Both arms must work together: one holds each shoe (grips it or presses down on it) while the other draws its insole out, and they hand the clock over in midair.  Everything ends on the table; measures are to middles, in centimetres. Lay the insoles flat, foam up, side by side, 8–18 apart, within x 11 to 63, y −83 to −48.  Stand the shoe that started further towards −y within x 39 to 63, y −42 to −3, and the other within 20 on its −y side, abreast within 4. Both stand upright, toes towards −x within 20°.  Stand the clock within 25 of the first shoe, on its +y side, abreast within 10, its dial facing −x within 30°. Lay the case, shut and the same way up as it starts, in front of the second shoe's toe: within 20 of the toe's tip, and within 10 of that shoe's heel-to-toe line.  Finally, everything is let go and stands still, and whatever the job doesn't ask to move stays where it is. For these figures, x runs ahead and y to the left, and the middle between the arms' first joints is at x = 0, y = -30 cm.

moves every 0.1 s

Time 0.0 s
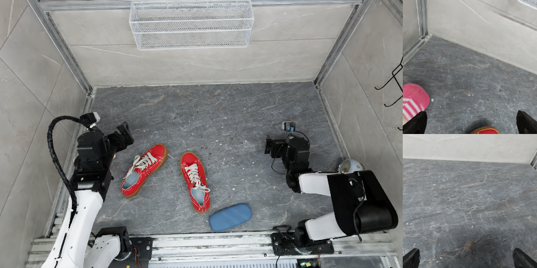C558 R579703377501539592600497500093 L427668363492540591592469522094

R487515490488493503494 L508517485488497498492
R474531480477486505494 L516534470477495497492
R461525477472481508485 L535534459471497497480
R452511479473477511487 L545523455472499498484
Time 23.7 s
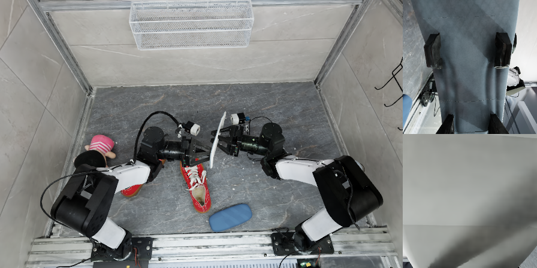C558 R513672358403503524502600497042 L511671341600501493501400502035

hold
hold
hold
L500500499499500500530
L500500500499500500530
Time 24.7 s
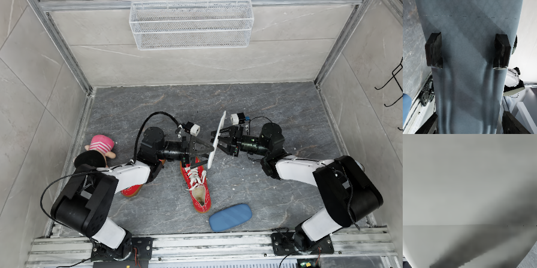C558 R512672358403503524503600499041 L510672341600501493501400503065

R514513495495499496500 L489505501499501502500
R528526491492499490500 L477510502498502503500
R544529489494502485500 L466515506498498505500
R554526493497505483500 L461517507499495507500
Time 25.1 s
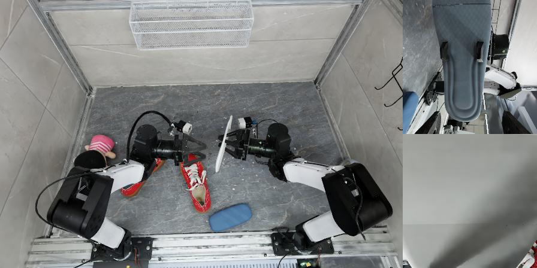C558 R521676356404512525511599494041 L503674344600504498504400504065

R554524493499506480500 L464517501502493509494
R551528492499505479500 L468516496505492511494
R549535492496504476500 L472521489507492514489
R549536494495504475500 L473526488507492517492
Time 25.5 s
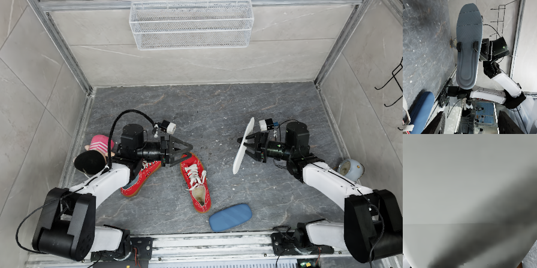C558 R538682356411530535530595493041 L492674344599513509513401496054

R551532498494502472500 L471531486507492521489
R553529500495501470500 L469534485507493523493
R560527502494499467500 L466534483507495527490
R566531502491498464500 L464533483508497530493
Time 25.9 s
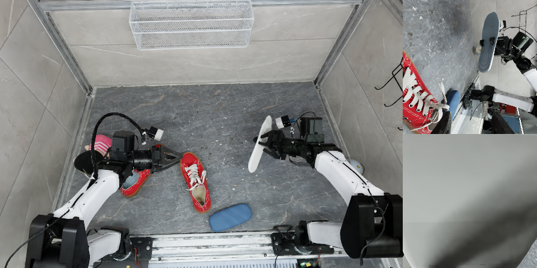C558 R555686361425554540555583490041 L482682341592532521535407490042

R575532502489496460500 L458528483509500535488
R581529501488494458500 L452524482510503539492
R586525500487492457500 L442518482511506545488
R590523498486490457500 L435515481511509550490
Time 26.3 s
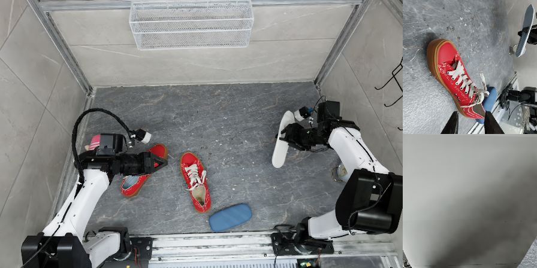C558 R580691368453580537583554486041 L467686339574561530567428481026

R589525495482487458500 L428513482510514554488
R588527494479485459500 L423511483509517557488
R580535499476484464500 L426517484504520554490
R573542504475483469500 L432521485500522551495
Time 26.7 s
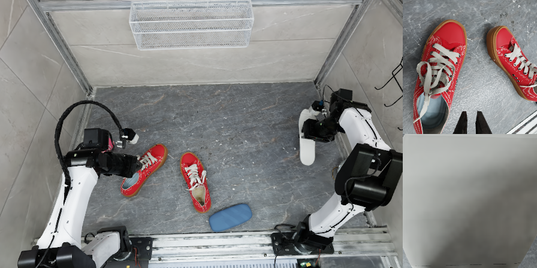C558 R605699374486596522598516492041 L446689337537587533591474466011

R555547505478486477500 L449524484495521540500
R540547503482488484500 L462524486492519530500
R523541495486492490500 L477517489492514519500
R514534493490495495500 L487511490493509511500
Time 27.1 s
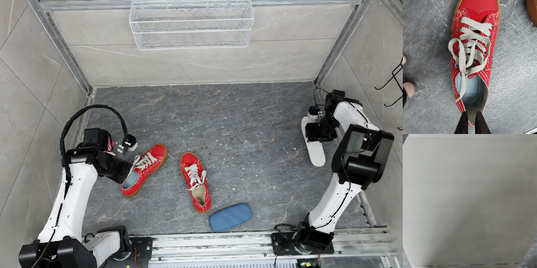C558 R615713377500600507600500502041 L436694336514595527588500453010

R508528491493498498500 L494507490494505505500
R503527488493499500500 L497506490494503502500
R501524485492500501500 L499505490494502501500
R500520486492500501500 L500505490494502500500
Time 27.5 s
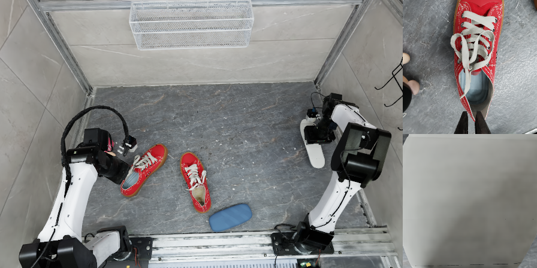C558 R616717377502600506600498503041 L434695335512596525587502450010

R501515488493500501534 L500505492495501500500
R501513488493500502534 L501503495496501500500
R500512487493500502519 L501501497
R500512487492500502500 L500500499
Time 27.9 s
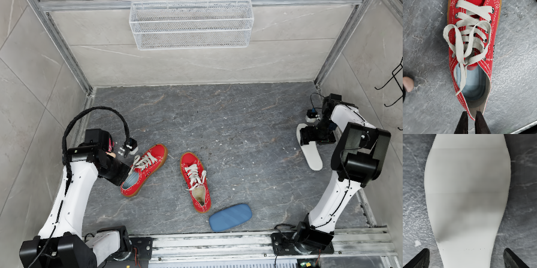C558 R616718377502600506600498503074 L435696333512597521586500449010

R500511488493500502500
R500507490495500501500
R500502493497500501500 L500499502
R499499496 L500499502
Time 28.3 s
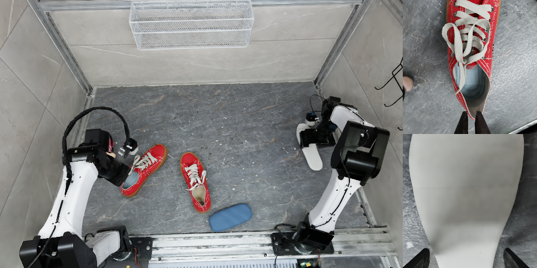C558 R617721375501600501600499503074 L435696333512597520586500449010

R499499498 L500499502
L500499502
L500499502
L500499502
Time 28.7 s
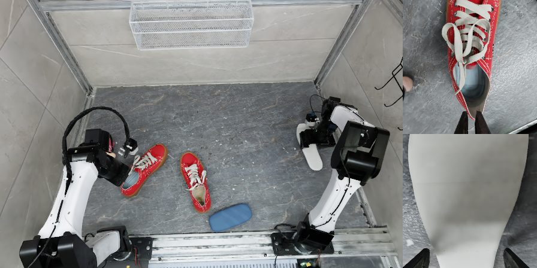C558 R616721374501600500600499503074 L435696333512597520586500449010

L500498502
L500499502
L500499502
L500499502
L500498502
L500499502
L500499501
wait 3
R497491495498498501500
R494483489496496502500
R488468489497488504500
R484454494501481505500
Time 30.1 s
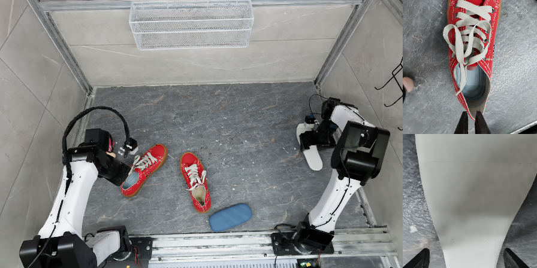C558 R615719371499600495600502508074 L435696333512597521586500449010

R472442495506470507500
R461437491509461510500
R444446484508453513494
R434456478506448515494
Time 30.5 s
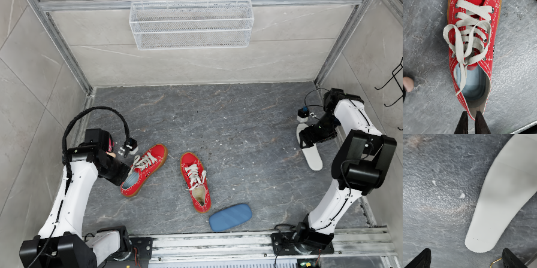C558 R605702369493600501590506544070 L435696333512597521586500449010

R426471472503447516494
R422483466500447517500
R420490463499449517500
R420491463499450517500
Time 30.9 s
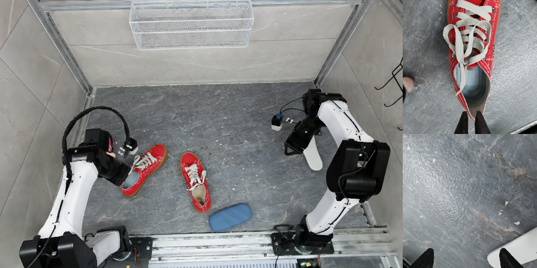C558 R582698359481598493553516583066 L435696333512597521586500449010

R421489464500452517495
R421486464502453518495
R423483464504453518495
R423480464505453519500
